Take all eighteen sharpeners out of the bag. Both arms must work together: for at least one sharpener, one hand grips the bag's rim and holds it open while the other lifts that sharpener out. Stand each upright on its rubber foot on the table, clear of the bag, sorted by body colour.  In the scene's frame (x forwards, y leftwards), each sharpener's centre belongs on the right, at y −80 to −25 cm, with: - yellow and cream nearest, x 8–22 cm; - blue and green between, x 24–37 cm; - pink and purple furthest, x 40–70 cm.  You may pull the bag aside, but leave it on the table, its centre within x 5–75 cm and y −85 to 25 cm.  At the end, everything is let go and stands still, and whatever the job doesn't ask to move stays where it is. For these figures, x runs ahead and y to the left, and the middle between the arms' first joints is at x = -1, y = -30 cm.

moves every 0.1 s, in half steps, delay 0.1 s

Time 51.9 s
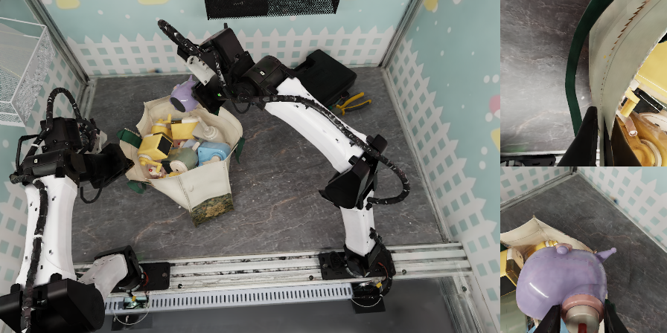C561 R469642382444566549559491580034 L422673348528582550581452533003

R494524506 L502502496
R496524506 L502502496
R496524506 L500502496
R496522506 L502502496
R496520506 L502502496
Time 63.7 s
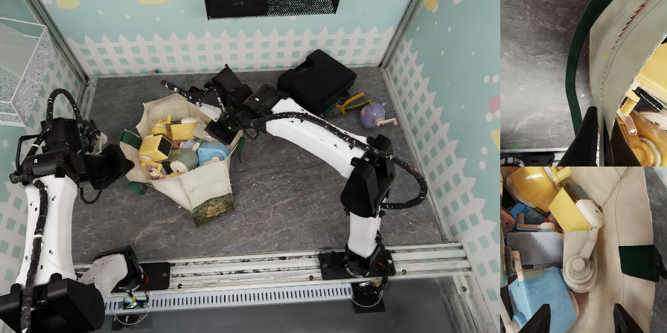C561 R478667374459581541548481586050 L423673347528582549581452534003

hold
hold
R498504504496486500500
R498508508492474500500
R493518514488462497500
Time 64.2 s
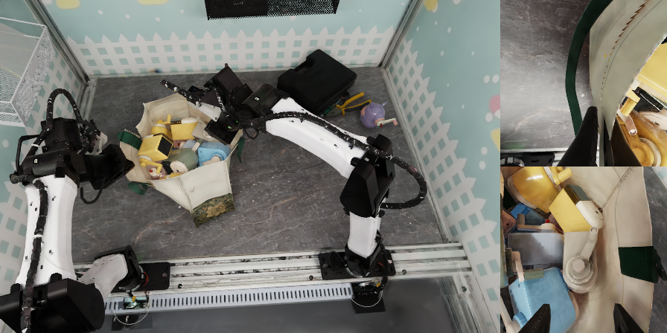C561 R477666374458581540546481587050 L423673347528582549581452534003

R491530516484456497500
R477552511486460497500
R466570502488466497500
R464570496490476499500
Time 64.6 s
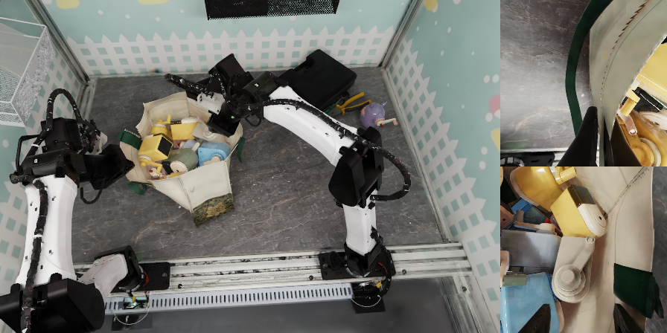C561 R477671379454584530533485593050 L423673347528582549581452534003

R464560502494484502500
R468546502498490504500
R472540504500492504500
R480530501500494504500
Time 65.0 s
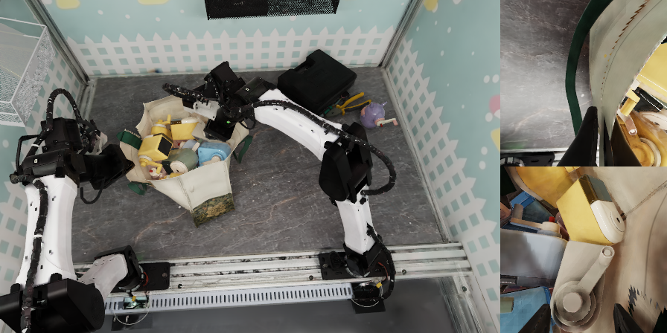C561 R473679380453585525528488595050 L423673347528582549581452534003

R486528497498494502500
R494526494496494500460
R496526494496496498460
R498526494496496498468
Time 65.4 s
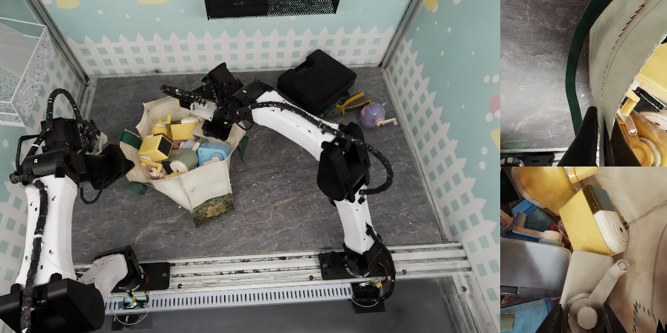C561 R470679380451584525527488596031 L423673347528582549581452534003

R498526494498496498470
R500526496498496498470
R500522496498496498470
R502518498
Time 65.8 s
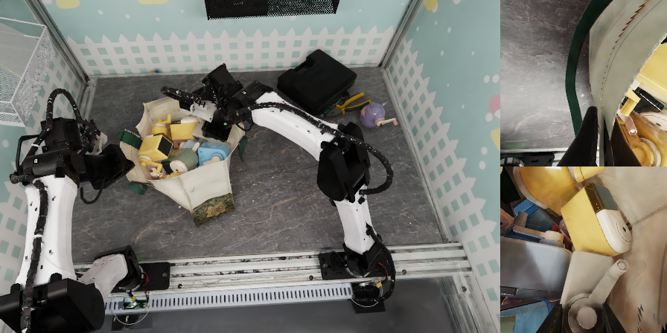C561 R470680380450583524526488596031 L423673347529582549580452534003

R502518496
R502516498
R502516498
R502516498
R502516496
R502516496
R502516498
R502516498
R502516498
R502516498
R502516498
R502516498
R502516498496500496518
R502516498496500496518
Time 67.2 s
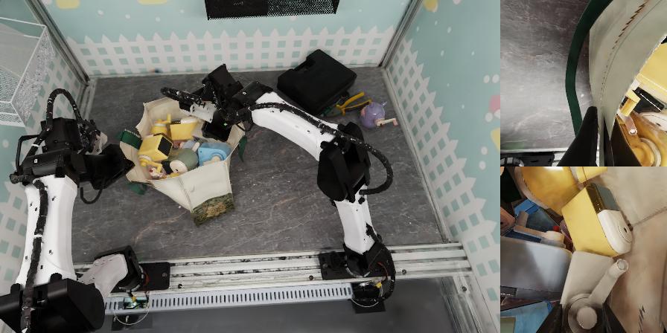C561 R470680380450583524525488596031 L423673347529582549580452534003

R502516498496500496516
R506504498
R508496498
R508496498
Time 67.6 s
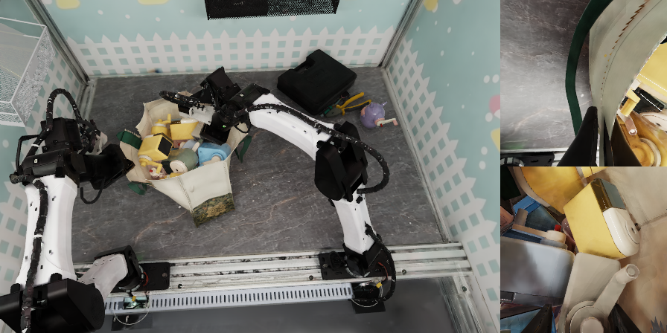C561 R469683380451584523524488596047 L423673347529582549580452534003

R510502499
R512508499
R512508499
R512508497
R514508497498502498460
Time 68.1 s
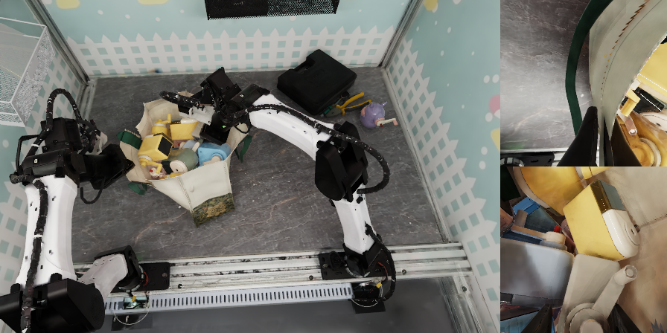C561 R469683380450583523524488596047 L423673347529582549580452534003

R514508497498502496460
R514506495496502496460
R516508493496502496460
R514506495496502496460
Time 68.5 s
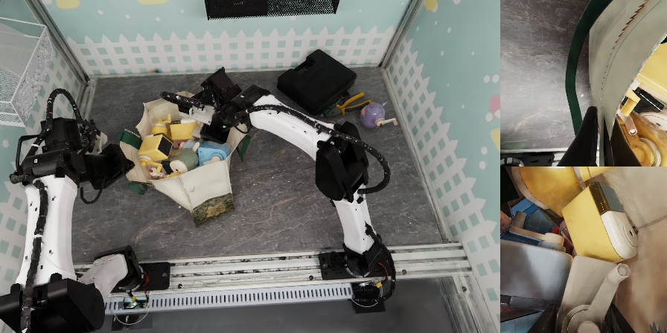C561 R469683380449583524524487596040 L423673347529582549580451534003

R512506495496502496490
R512506495496502496490
R512506495496502496490
R512506495496502496490
R512506495496502496490
R510506495496502496490
R510506495496502496490
R510506495494502496490
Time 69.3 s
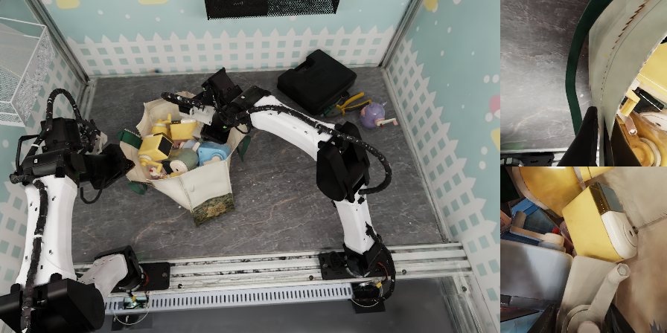C561 R469683380449582524524487596040 L423673347529582549580451534003

R510504495494502496490
R508504494496502496490
R508504494
R508504494
R508504494
R508504494
R508504494
R508504494
R508504494
R504476494
R498446494
R496416496502496498490
R486398505512492505466
R477376511527484514466
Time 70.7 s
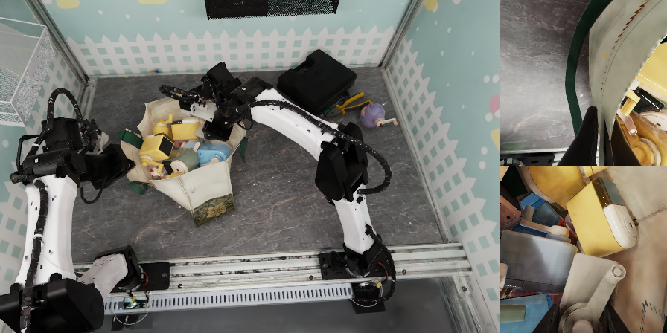C561 R472678378454587520525491596035 L423673348529582549581451533003

R471354512541478518466
R467338512553470523490
R465318512565466528490
R465310512568466532490
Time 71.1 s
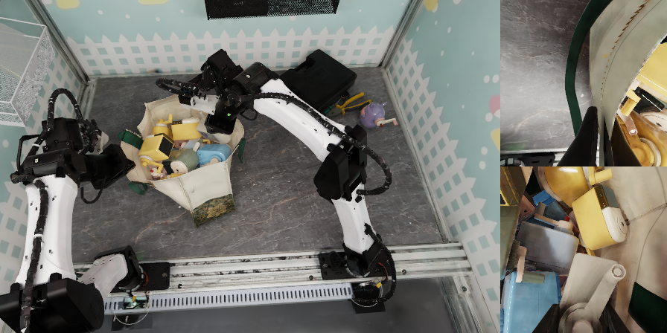C561 R475669376457588520517486598035 L423673348529582549581452533003

R465298514574466536490
R457314520566474540490
R449338523558480539490
R444362527550486539490
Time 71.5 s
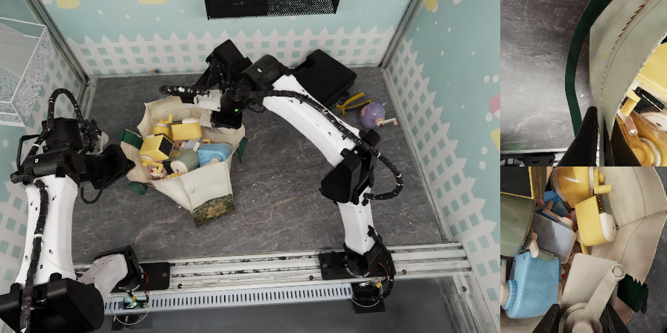C561 R478659375455586525506474597035 L423673348529582549581452533003

R440378527544488539490
R440380527542490540490
R440378527542490540490
R442382531540492540490
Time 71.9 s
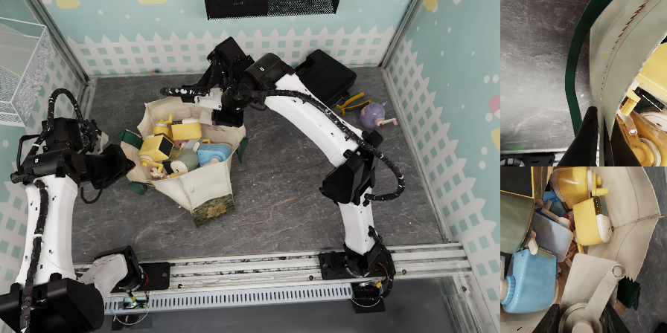C561 R479657375454585527503471596035 L423673347529582549581452533003

R444392529538494538490
R452416529530496532490
R458446530523498525490
R464468530515500519490
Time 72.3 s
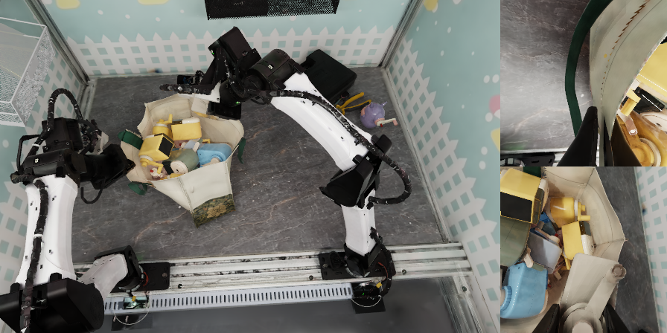C561 R476646375446577534504461592035 L423673347529582549581452533003

R468480528511500517490
R475484523509500513490
R479490519507500510490
R483496515504500506490
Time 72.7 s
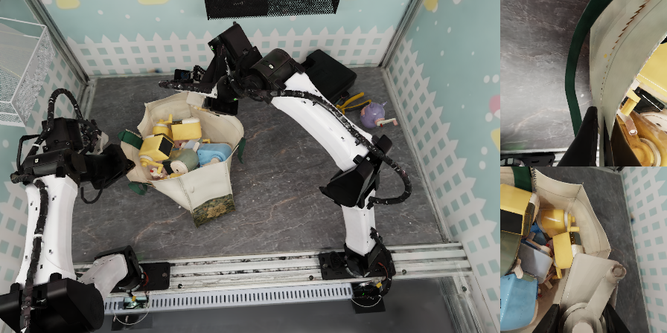C561 R473643377442572538506457590035 L423673347529582549581452533003

R487502511
R492508506
R494510504
R496510502
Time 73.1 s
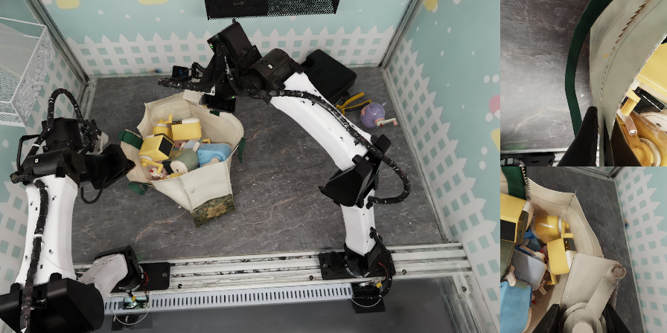C561 R472642379440570539507455589035 L423673347529582549581452534003

R498506500
hold
hold
hold
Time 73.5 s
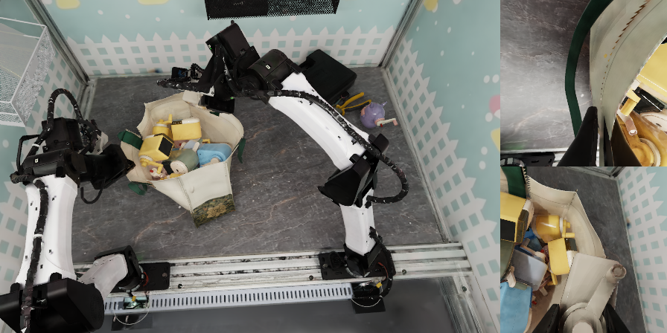C561 R471643379440570539506456590035 L423673347529582549581452534003

hold
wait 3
R538488496511502491490
R575472492521504483490
R623478489528506468490
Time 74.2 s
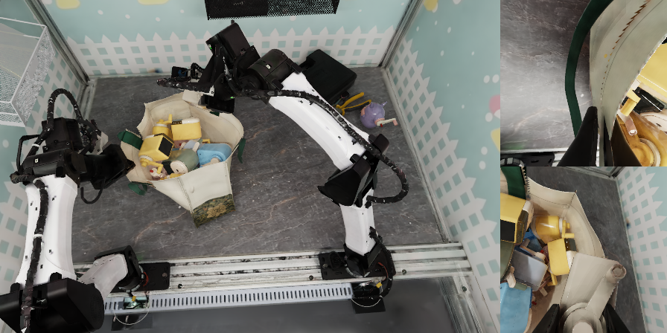C561 R472644379441571539506456589035 L423673347529582549581452534003

R661472485534508458490
R681490488531510450490
R685522492523510443490
R675562490509510438490
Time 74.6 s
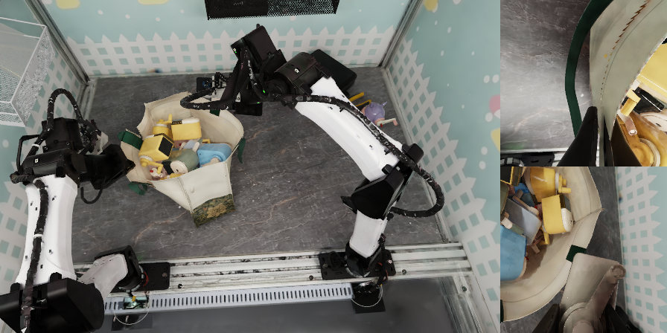C561 R492642377455574549500445583035 L423673347529582549581452534003

R667588487500508436490
R659598481492508435490
R658594473487506439490
R656588463481504441490
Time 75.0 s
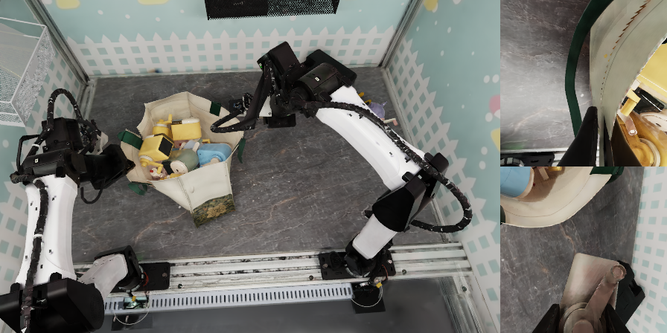C561 R515655376479585548489449585035 L423673347529582549581452534003

R657586455477504443490
R657586443473504444490
R656588433469504446490
R657584423463504446490
